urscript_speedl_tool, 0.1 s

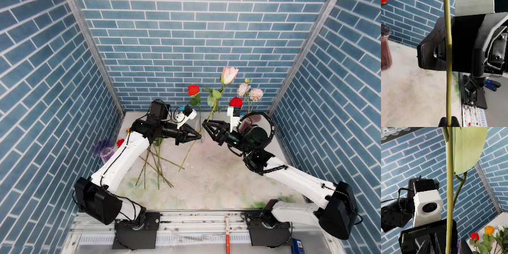R 69 456 410, -87 -25 42, 27 48 84, 28. L 38 513 389, 96 28 -4, 6 -35 -93, 4. Camera 876, 1 76 65, 100 -1 0

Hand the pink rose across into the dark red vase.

speedl(in_tool([0.000, 0.000, 0.000, 0.00, 0.00, 0.00]), a=5) # right
rq_move(255) # right
speedl(in_tool([0.000, 0.000, 0.000, 0.00, 0.00, 0.00]), a=5) # left
rq_move(255) # left
